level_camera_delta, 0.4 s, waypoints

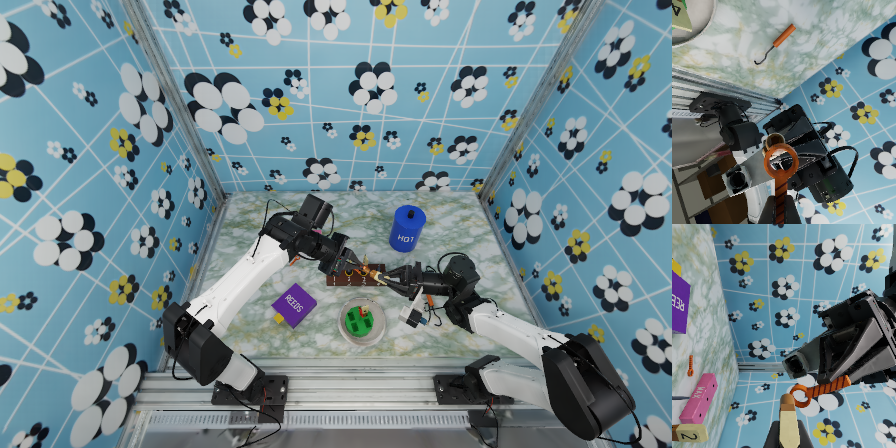R 117 646 336, -99 0 12, 0 -100 0, 8. L 55 607 352, 79 61 -5, 42 -48 77, 6. Camera 884, 0 78 62, 100 1 0

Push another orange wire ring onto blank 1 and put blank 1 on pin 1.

R499500499500501500492 L505508497498502499494
